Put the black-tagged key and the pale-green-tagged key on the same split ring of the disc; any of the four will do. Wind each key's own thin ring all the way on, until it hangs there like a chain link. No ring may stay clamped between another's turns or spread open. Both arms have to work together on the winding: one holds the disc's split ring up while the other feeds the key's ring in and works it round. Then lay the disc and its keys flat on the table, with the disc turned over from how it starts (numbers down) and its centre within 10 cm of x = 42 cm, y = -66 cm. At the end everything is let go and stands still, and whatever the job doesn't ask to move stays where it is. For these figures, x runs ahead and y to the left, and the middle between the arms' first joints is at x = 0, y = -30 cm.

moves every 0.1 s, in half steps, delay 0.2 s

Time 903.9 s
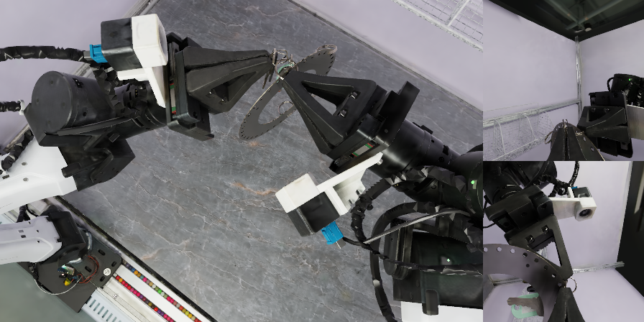C574 R512579291417487554516401500001 L507577295587452510512503401001

R503518515488504504499 L508524511493496508499
R502516513491506504499 L510526510495496506499
R502516513491506504499 L510526510496496508499
R502516513491506504499 L508524511496496508499
R503516515491506504499 L510524510495496506499
R503516515491506504499 L508526511494502502499
R503518515488506504499 L509526513495506496499
R503518515488504504499 L509526513494508492499
R502518513488504504499 L508528511493510488499
R499516513491504504499 L505528511491510487499
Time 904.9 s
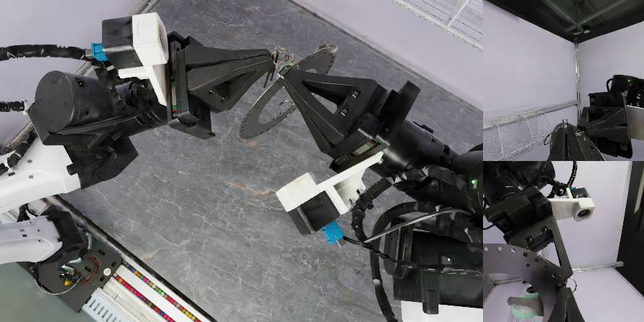C574 R513579292417487555516401500001 L507577295586450508510503401001

R498514511491504504499 L504526509492512486499
R498514511491504504499 L504524509491512487499
R498516511491504504499 L504524509491512487499
R498516511491504504499 L503524510489512488499
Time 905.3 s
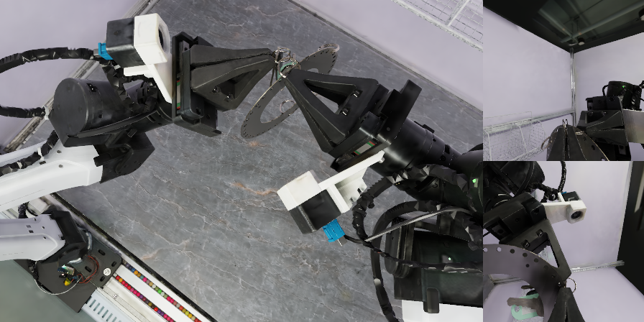C574 R513580292418487555516401500001 L508577296581442503505501400001

R498516511490504503499 L504524512489512488499
R498516511488504504499 L504524512489512488499
R499516513491504504499 L505524514489512488499
R500512510492504503499 L507520512488508494499
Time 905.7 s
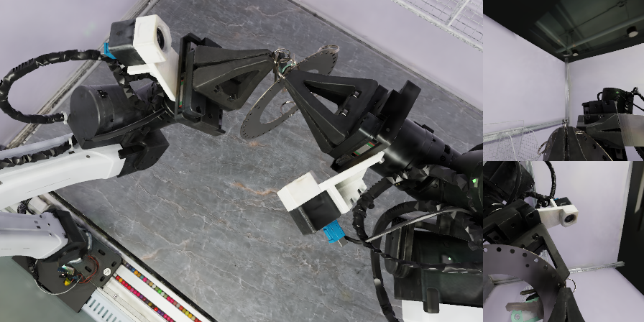C574 R513580292417487554516401501001 L508578296575434498497500400001

R500512510492504503499 L505516511490504497499
R500508510495504504499 L504512509493502500499
R500508510495504504499 L505512511493500500499
R500508510495504504499 L504512509
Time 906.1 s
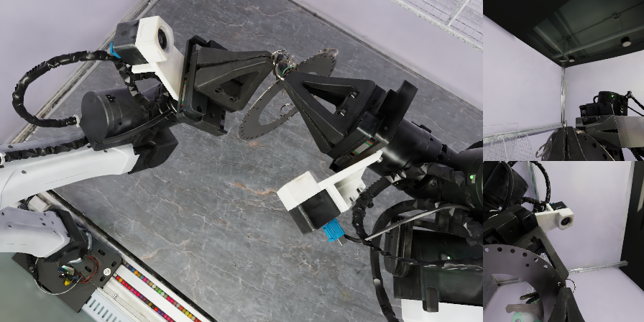C574 R513581292417488554516401503001 L508579296572431496493498400001

R500508510495504504499 L504512509
R500508510495504504499 L504510509
R501508509495506504499 L504510509
R500506510495504504499 L504510509
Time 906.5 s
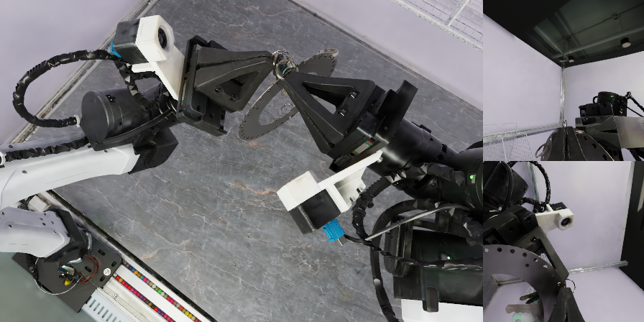C574 R513581292417488554516401503001 L508579296572431496492497400001

R500508510495504504499 L504510509
R501506509495504504499 L506510508
R500506507 L505508506
R501506504 L505508504
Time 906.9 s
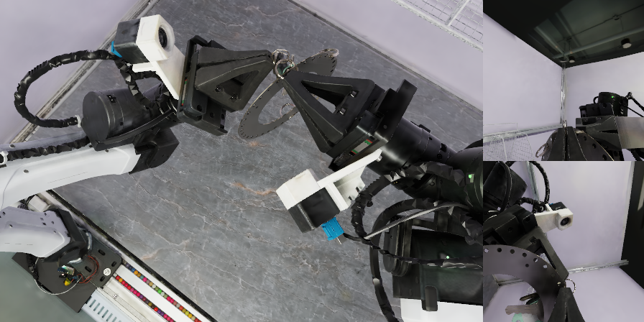C574 R513581292417488555517401504001 L508579297572430497492497400001

R501504502 L504508502
L506506501
L504504499
L504502499
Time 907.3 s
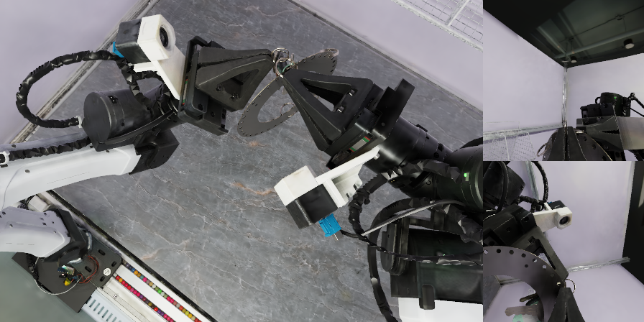C574 R513581293418488556518402505001 L508580298572430499493495400001

L504502499
L503502500
L504502499
L503502500
L503502500
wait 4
L503504500
L502506499
L502508499
L502510499
L502512499
L502510499
L502510499
R502496499 L499506498
R502496499 L497506500
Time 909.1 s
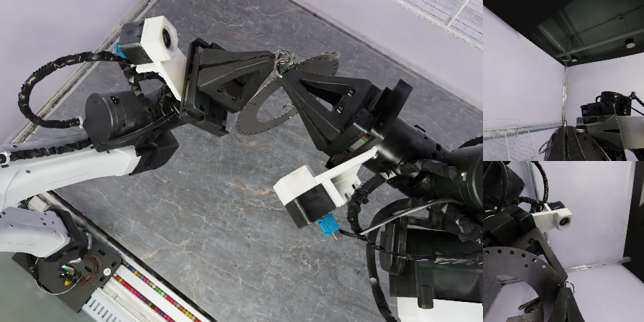C574 R512582293418488556518402506001 L508581298573431499493494400001

R502496499 L496502501
R503496498 L496502501
R502496499 L496500501
R502494499 L496500501
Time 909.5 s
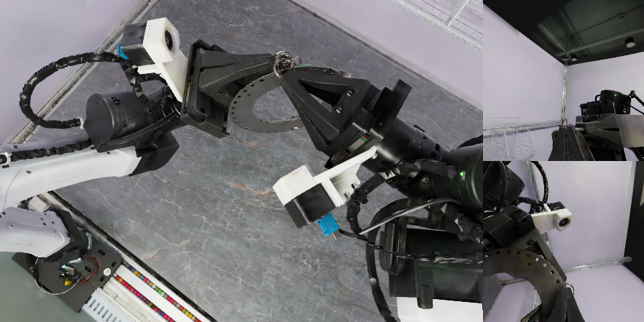C574 R512582293418489556518402506001 L509582297573432499493494400000

R502494499 L496500501
R502494499 L496500501
R502494499
R502494499
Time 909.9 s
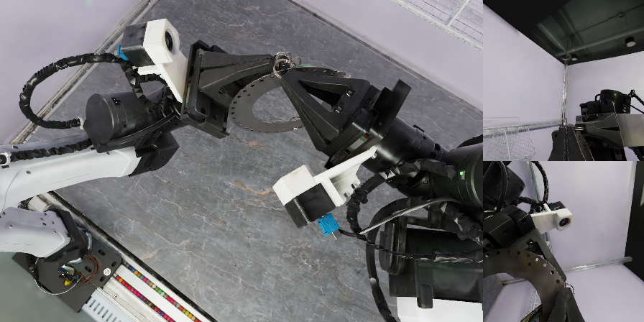C574 R512582293418489556518402507001 L509582297573432499493494400000

R502494499
R502494499
R502494499 L496500501500500500500
R502494499 L493504500
R502494499 L488506501
R503494500 L488508504
R506490498 L489504515497496510514
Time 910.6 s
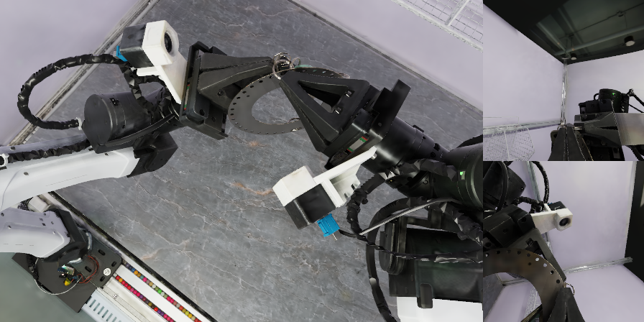C574 R512583293418489556518402507001 L508582296574433497492495400000

R508488497504504499499 L490500520498496521509
R508488497504504499499 L491500521498498531506
R509486499504504499499 L497502522497498540500
R509486499507504500499 L504508532495496544500
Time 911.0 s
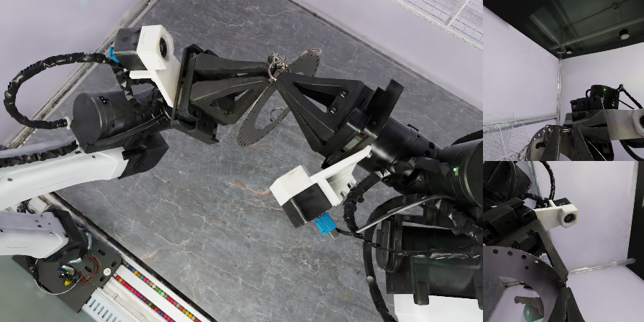C574 R511584293417490555517402508001 L507582293578438492489498401009

R508484497507504500499 L510512540493492548500
R508484497507504500499 L512512543493492548500
R506484498507504500499 L510514545493492548500
R505484496507504500499 L510516545494490549500
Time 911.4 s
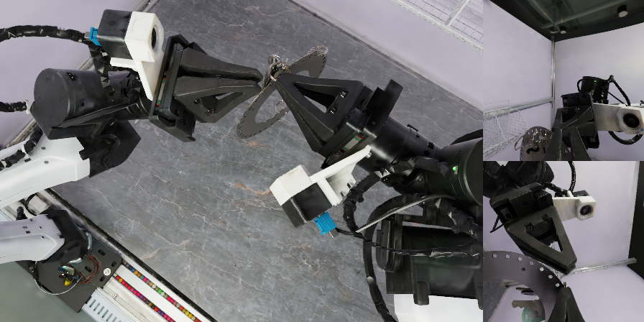C574 R511584293417490555517402509001 L505580291588455486484500401008

R504486495506502501499 L509518543494490549500
R502486493 L508518541494490549500
R501488494 L505518541494490549500
R501492494 L504522542495488551500
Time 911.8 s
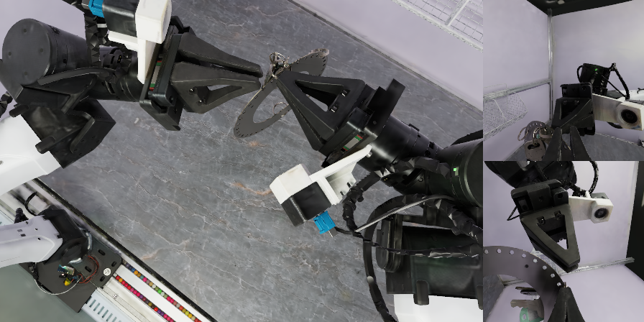C574 R511583294418489556517402507001 L505579291595475483482499402008

R501494494 L504524542495488551500
R501494494 L506532545496488552500
R501494494 L509542550494486556500
R500496497 L509550550493486545500
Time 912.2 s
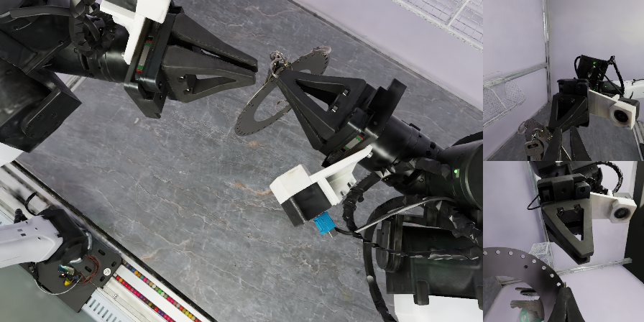C574 R511583293418489556517402506001 L504575291598494480479499402008

L506554545492484533500
L504554542494484522500
R501504502 L506536545495484514500
L506524545499484508500
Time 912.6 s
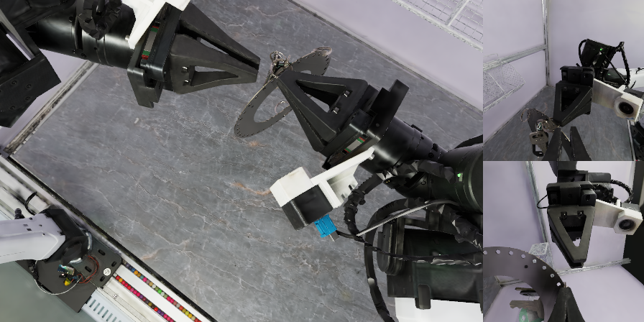C574 R511582293418488556518402505001 L504577291597511479479494402008

L507516547499484506500
L507512540501484504500
L504502526501488502500
L502494513502492499500
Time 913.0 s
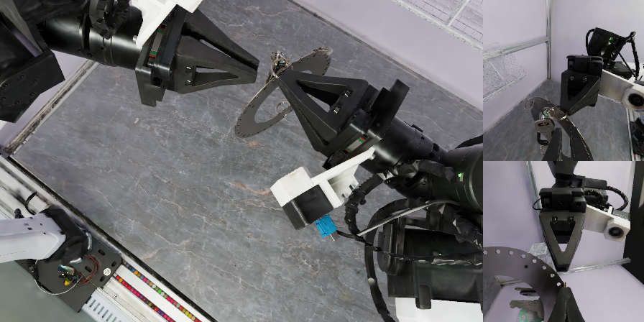C574 R512582293418488556518402505001 L504581295597515481483491402008

L499490506
L500494503
L500494500
L500494500
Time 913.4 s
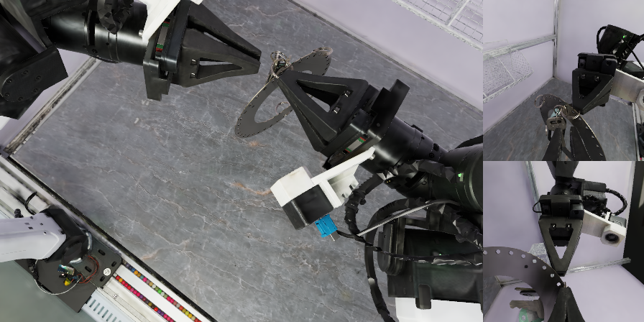C574 R512582293418488556518402505001 L505581297598517486487491401008

L500494497
L500494497
L500496497
hold
hold
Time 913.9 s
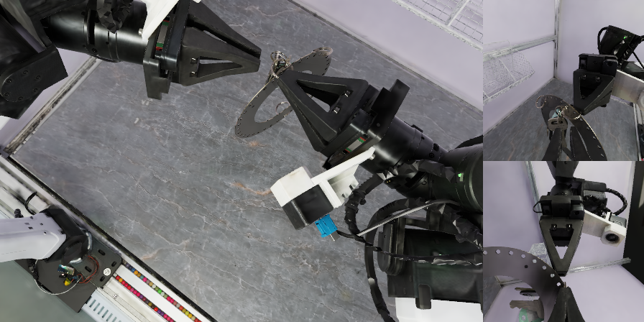C574 R512582293418488556518402505001 L505581297598516486487492401008

hold
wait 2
L500500500501510502500
L502500503502518503500
L504502505502526503500
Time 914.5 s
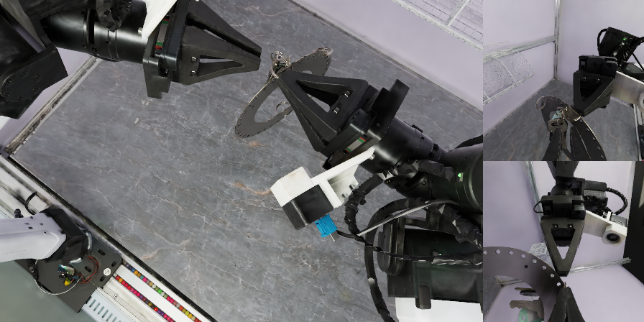C574 R512582293418488556518402506002 L505581297598516486487492401008

L505514504502530506500
L504522499499534508500
L504520495500536510500
L501518494499536508500
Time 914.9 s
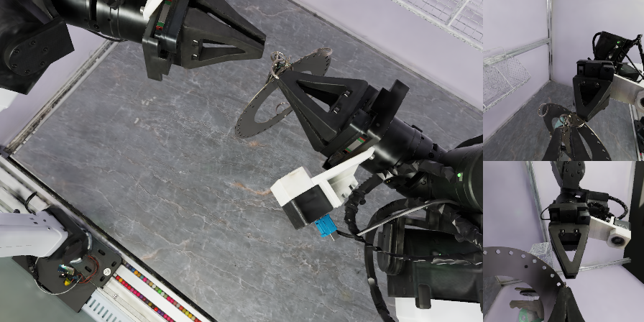C574 R512582293418488556518402506002 L506578299596515477478495403008

L499520491499536508500
L496524488497536510500
L496526488495536511500
L492528486491526509500
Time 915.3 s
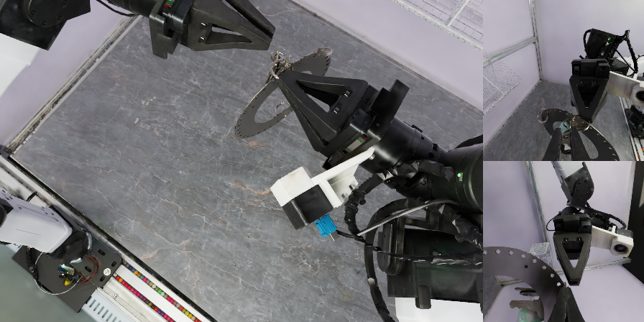C574 R512582293418488556518402506002 L508577301592518464464498407008

L487532482487518509500
L485530479483512510500
L488518484488508507500
L492514489489508505500
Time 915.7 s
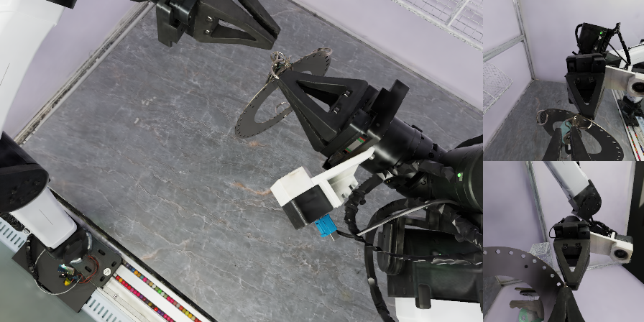C574 R512582293418488556518402506002 L508579301587521456455499411008

L494512492491506504500
L496510495492504503500
L498510497492502503500
L500508500494502502500
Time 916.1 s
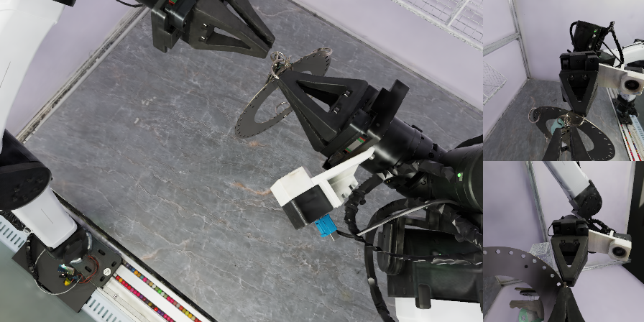C574 R512582293418488556518402506002 L507580300586521453453497412008

hold
hold
hold
hold
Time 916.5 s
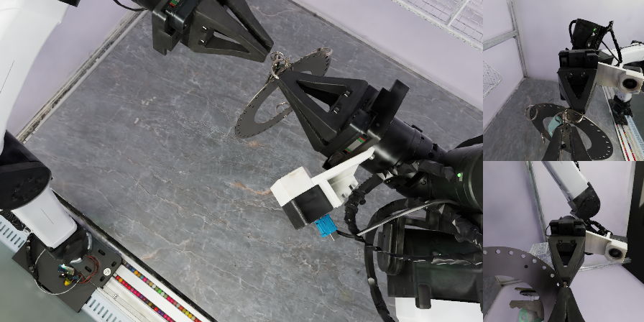C574 R512582293418488556518402506002 L507581299585521452452493413008

L503500500
L504502499
L509502499
L510502497
L510496493
L507494492
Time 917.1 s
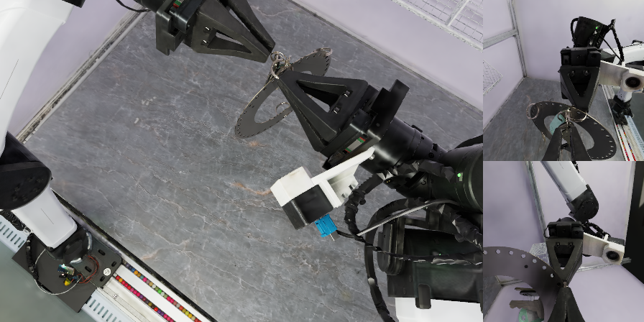C574 R512582293418488556518402506002 L508582300585520451452492413008

L503490488
L501486484
L498484484506500498500
L499484486
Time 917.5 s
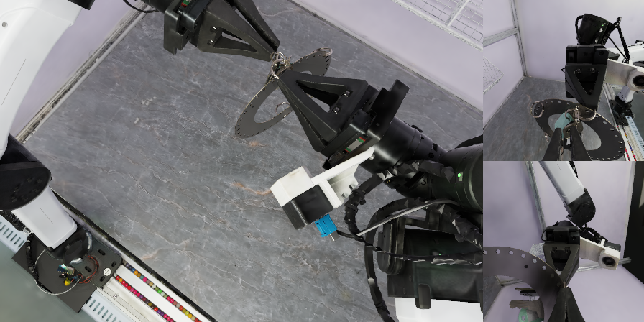C574 R512582293418488556518402506002 L509584301585520451452491413008

L498486487
L499488488
L497494492
L496494495
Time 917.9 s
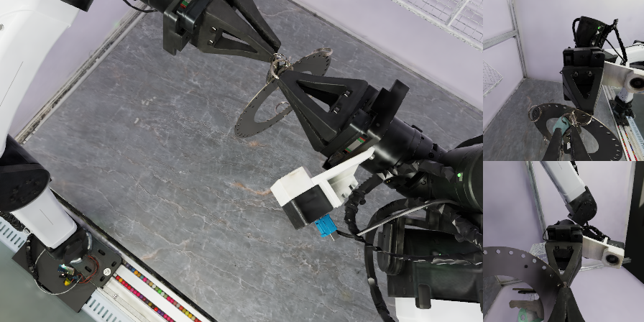C574 R512582293418488556518402506002 L509582300585520451451493413008

L496494495
L498496497
hold
hold
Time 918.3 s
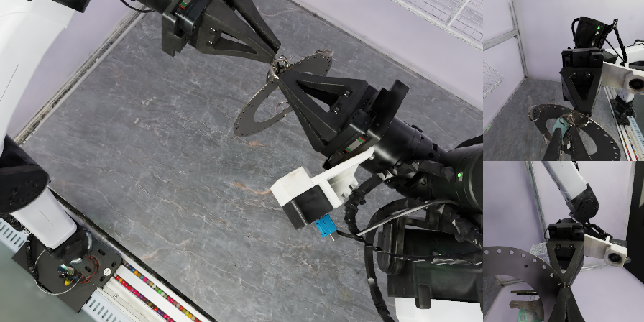C574 R512582293418488556518402506002 L509582300585521452452494412008

hold
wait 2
L497500502
L495498504
L492498506
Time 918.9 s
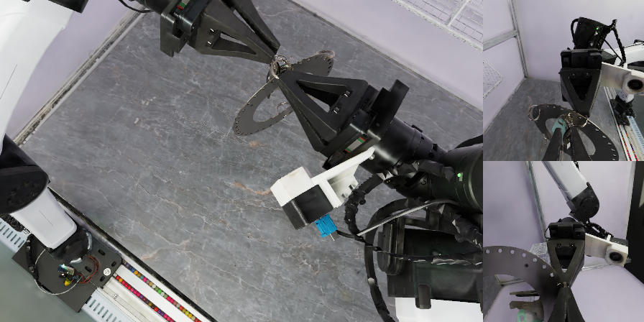C574 R512582293418488556518402506002 L509581299585521452452494412008

L491502509
L495510511
L499516513
L503516515
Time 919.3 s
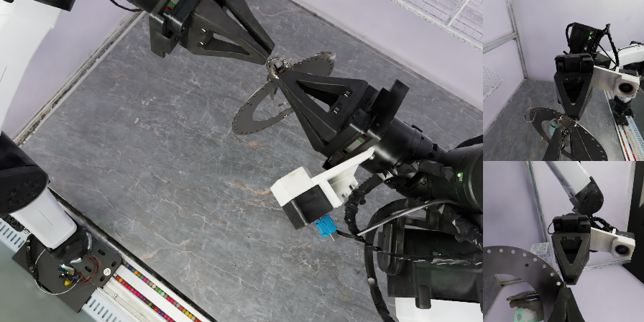C574 R512582293418488556518402506001 L507579297585521452452495412008

L505514516
L503514518
L505514516
L505514516
